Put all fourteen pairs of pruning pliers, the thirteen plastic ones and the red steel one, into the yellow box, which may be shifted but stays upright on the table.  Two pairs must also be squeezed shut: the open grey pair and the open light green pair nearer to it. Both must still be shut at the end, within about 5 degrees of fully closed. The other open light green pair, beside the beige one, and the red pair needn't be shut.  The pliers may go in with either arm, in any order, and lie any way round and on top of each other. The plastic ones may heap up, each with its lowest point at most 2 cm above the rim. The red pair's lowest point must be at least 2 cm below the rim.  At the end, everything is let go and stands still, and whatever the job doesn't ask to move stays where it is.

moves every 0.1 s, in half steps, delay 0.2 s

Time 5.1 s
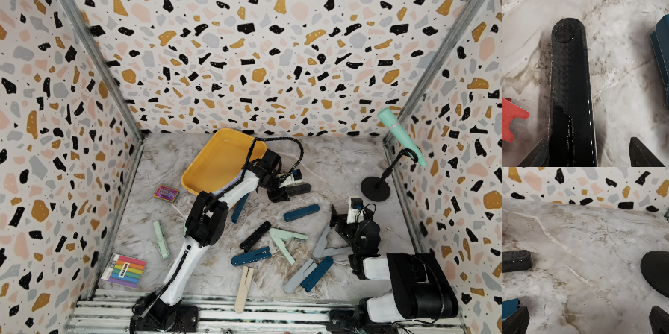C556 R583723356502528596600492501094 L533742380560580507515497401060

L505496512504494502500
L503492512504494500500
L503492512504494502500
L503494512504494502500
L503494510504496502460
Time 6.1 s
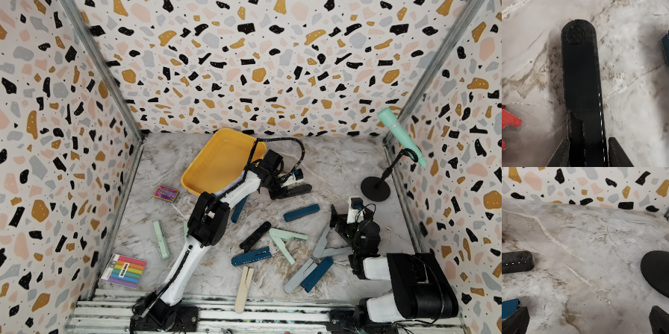C556 R583723356502528596600492501094 L534742381560580510518499402028

L514494501502500498490
L528488504504498494490
L528456504506498494490
L524426503508498492490
L514392503509498489490
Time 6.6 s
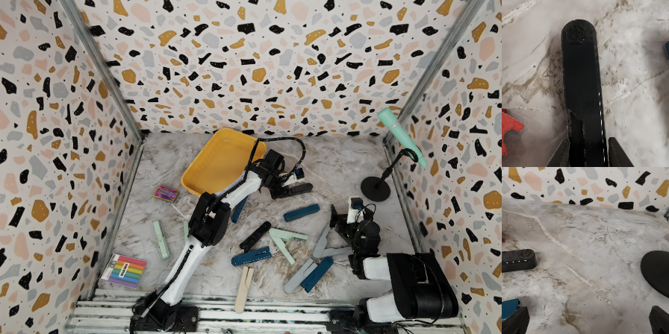C556 R583723356502528596600492501094 L536741382560579511519500402028

L504374502511498487490
L498390498509498489490
L498400498510498491490
L498416500510498491490
L498434498506500494490
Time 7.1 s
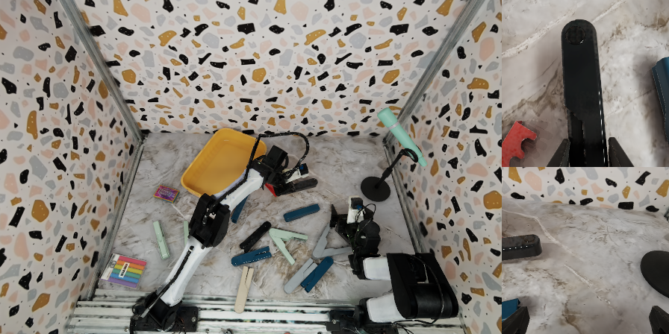C556 R583723356502528596600492501094 L539732382563577514520502402028

L498444498506500496490
L498444498506500496490
L500444500508500494490
L500450502508500494490
L500470504504500496490
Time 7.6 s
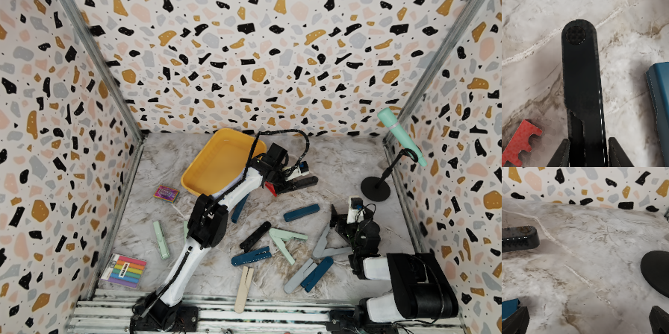C556 R583723356502528596600492501094 L538726382564575516520503402028

hold
L500522500
L500528498
L500528498
L500526498
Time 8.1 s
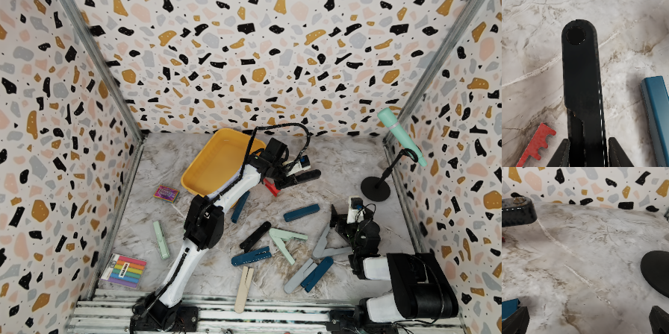C556 R583723356502528596600492501094 L539720382566573518520506402028

L500526498
L500524498
L502520498
L502512498
hold
L502492502
L502490502
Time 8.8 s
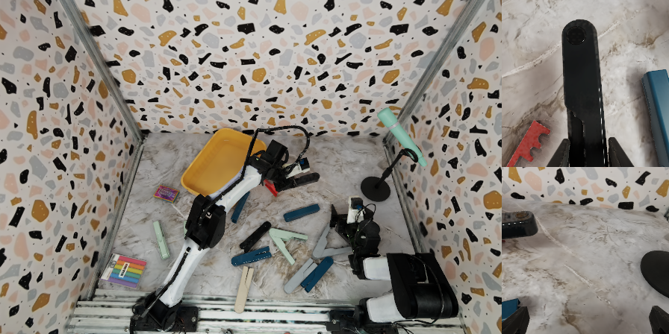C556 R583723356502528596600492501094 L538724382564575516520504402028

L502492500
L502496500
hold
hold
L500462500508498494490
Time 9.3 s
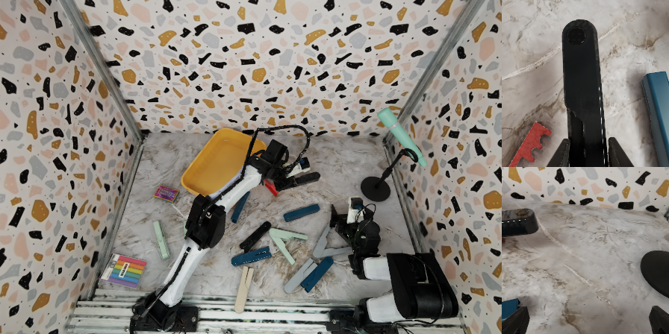C556 R583723356502528596600492501094 L539724382565575516520504402028

L500426500513496487490
L476394501513494487490
L454354505513492485490
L412362509498466496490
L364400509474440509490
L344454508455412520490
L342494505445394527490
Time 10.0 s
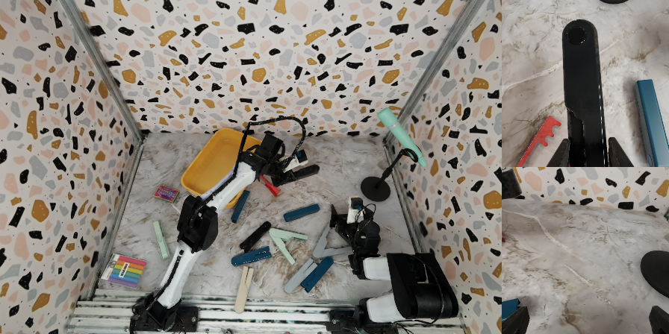C556 R583723356502528596600492501094 L528705383564573524535500406028

L350516498445384529490
L351510492450378531490
L349492494463372528490
L344476503475368527490
L342482505487364527490
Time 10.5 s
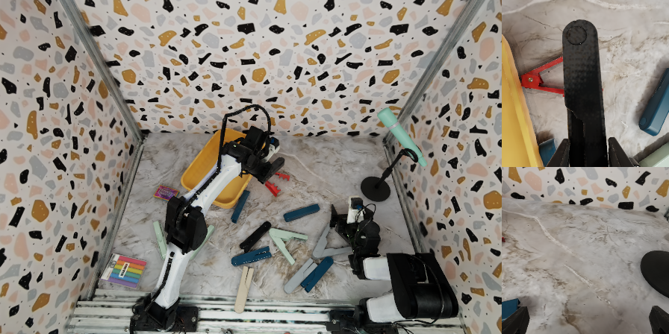C556 R583723356502528596600492501094 L507709383535589529582485445028

L340486503498362528490
L342498501508362528490
L344508499516362529490
L352526496526362531490
L360538500534362534490
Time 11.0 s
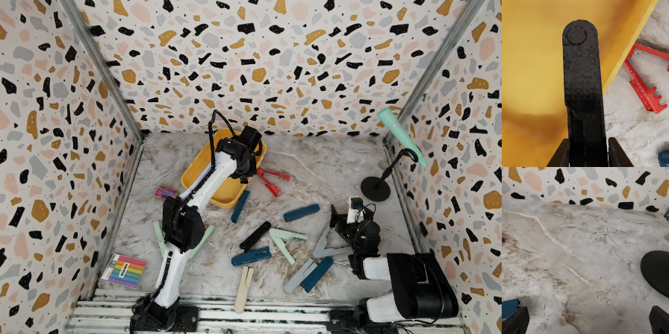C556 R583723356502528596600492501094 L485712384497594534598496520028

L376566499538372536490
L392594502538382538490
L414620497524412537490
L436624495514442531490
L452592493509468526490
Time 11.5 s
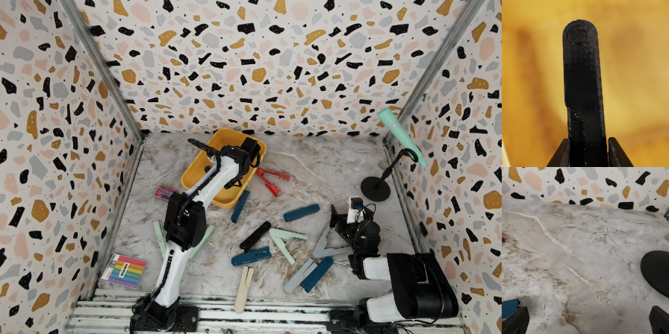C556 R583723356502528596600492501094 L469727385459586531559499581027

L462556498511482519490
R473500518496498498500 L468522502511492517490
R446500535494496496500 L470510500505496518490
R405502563473486487500 L472506496501498516490
R382506581455478480500 L474504493499498516490
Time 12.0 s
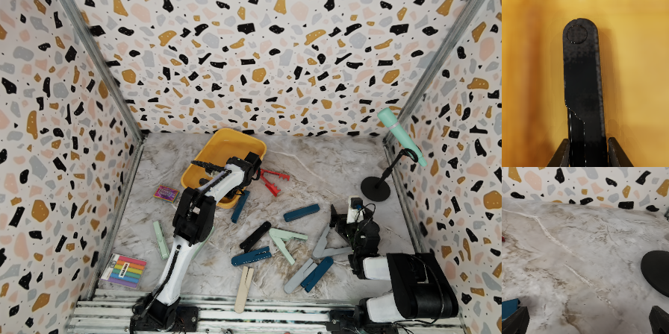C556 R579723358500529596600491503094 L466740385452583529548497588027

R374514585436468471500 L471504492497498516514
R372540575420460464500 L471504490497498518514
R373572559408448461500 L471504488495500516513
R368586543404438461500 L475504487495500514500
R368584531408428469500 L481470489495500510500
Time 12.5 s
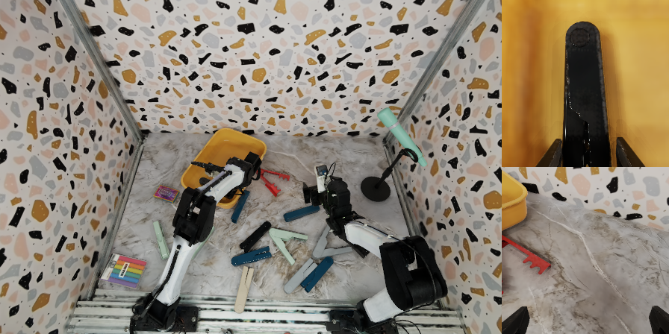C556 R552715383484551585594483528094 L465740386450581530547497588040

R365574521415422477500 L488430495496500506500
R384568504427430484500 L501380486492516498500
R401566489437440489500 L511342475489534491500
R428562470450458493500 L523354441483568485509
R444554467462470494500 L539366416479596475509
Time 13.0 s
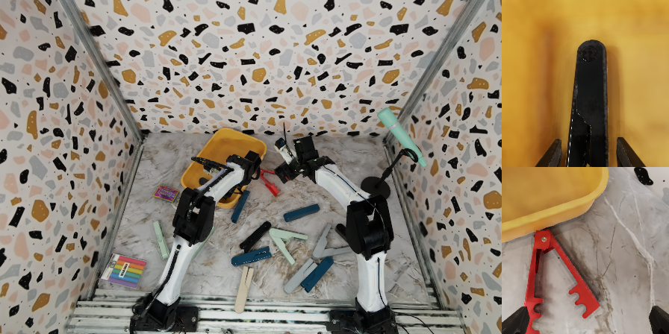C556 R527722401466580549573490567094 L463732383446580528551504586040

R462548464470480496500 L557408399482616473510
R470540472478486497500 L581442411492630468506
R479536477484490499500 L598478417505638474509
R485534479488492499500 L606492424515642475506
R487530483490494499500 L605502440529636476508
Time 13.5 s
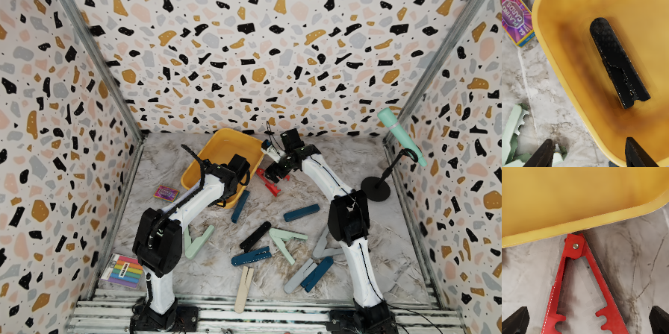C556 R520729400463586534565498576094 L464719357477589539594510533057

R489528485492494500500 L606506454539630476505
R489528485492494500500 L595508481541602476500
R489524485492494500500 L586506503539578476500
R489526485492494500500 L578492526535552476500
R489526483492494498500 L568482530531534476500
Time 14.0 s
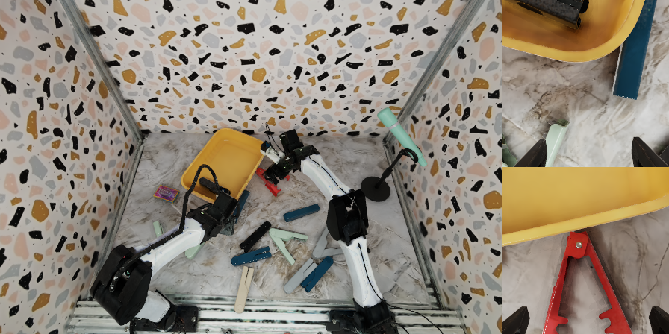C556 R519729400462586534565498576094 L470730344506588547597506476063

R491524484492496498500 L560472531527524477500
R493518486494498498500 L553476525521518479500
R497510490 L547480519517514481500
R502502494 L543482516513512481500
R504500498 L541480514511512483500
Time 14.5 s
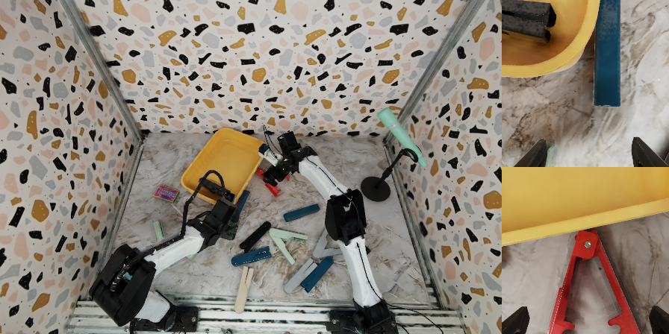C556 R518733398462587530563500578094 L474733346514584553594505467063

R504500498 L541476514511512483500
L539474512511512483500
L539472512511510483500
R502494502 L537472510511510483500
R502494502 L537472510509510483500
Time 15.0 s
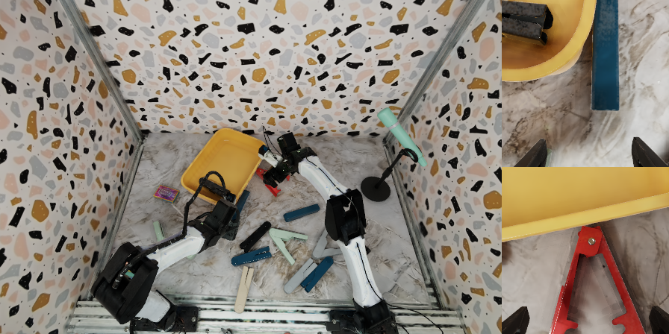C556 R518733398462588529563501578094 L474734346515583553594505466063

R502494502 L533474510509510485500
R502494502 L525478509507506490500
R500492504 L516480507508504492500
R500492504 L508484506506502496500
R500492504 L502488504
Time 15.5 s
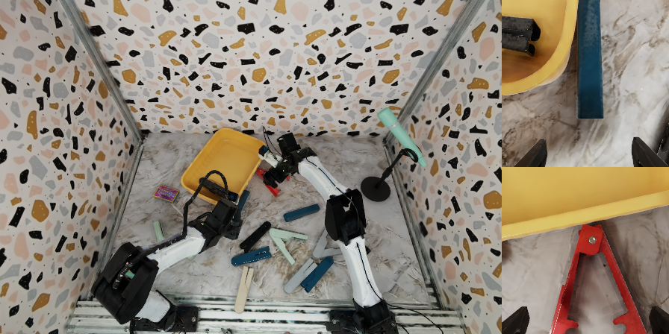C556 R518734397462588529563501578094 L479732347522581555593500462063

R500492504 L498496502
R500492502
R498492502
R498492502 L496502500
R498492502
R500492504
R500492504
R500492504
R500492502
R500492502
R500494502
R500494502
R500494502
R500496500
hold
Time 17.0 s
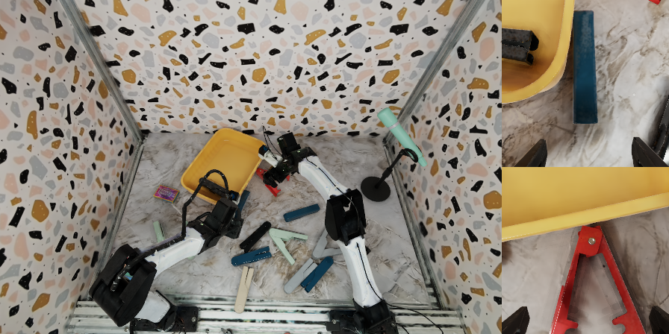C556 R518733398462588530563501578094 L479731348523579556592500462063

hold
R501498510511496513500 L502516508
R501496520519494525500 L505532518498498500500
R487512527517492525500 L510544528
R478520541517494519500 L514550535
R466532544513496513500 L516538541504498496500
R460556534506496508500 L518526545508500494500
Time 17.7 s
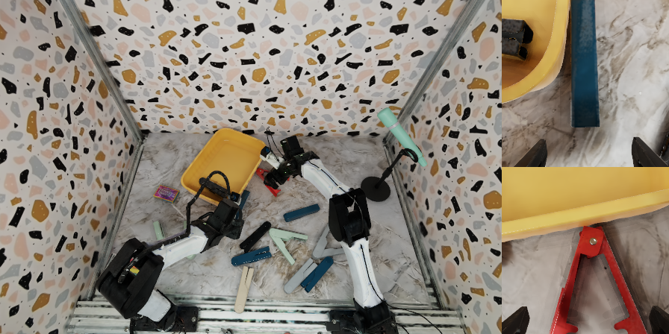C556 R517733400454582535562501579094 L479739349520582553592502462063

R467570524 L520512541508500492500
R473574512 L520502537510500491500
R478558503494498500500 L518494531508500492500
R484540503 L515490525508500492500
R490532503 L513492519506500494500
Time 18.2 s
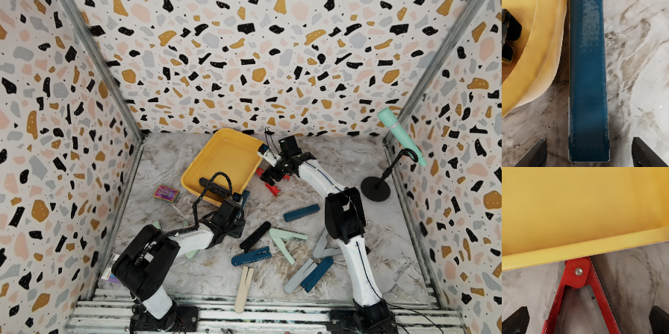C556 R514738404453580537561499579094 L480743352520582554593502462063

R492536500 L511494517504500494500
R494538498 L511494515504500494500
R494538498 L511494515504500494500
R494538496494500500460 L509496514502500496460
R494530496496500500460 L507496510502500496460
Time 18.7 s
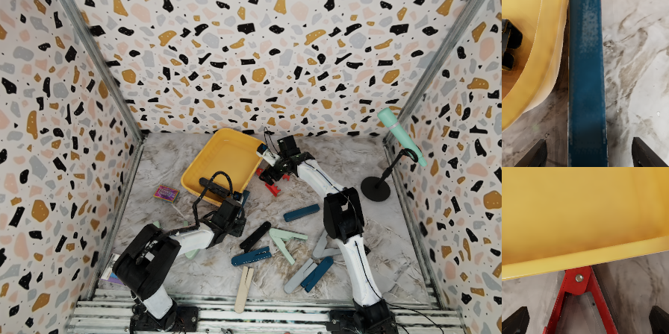C556 R513739405452580537561499579085 L481742354522580555593501462055

R494514498498498502460 L504498504500500498460
R498502500500500502460 L502500500500500498475
R500504498498500500460 L500502498500500500476
R502506498498500500474 L500500500500500500476
R504506498498500500491
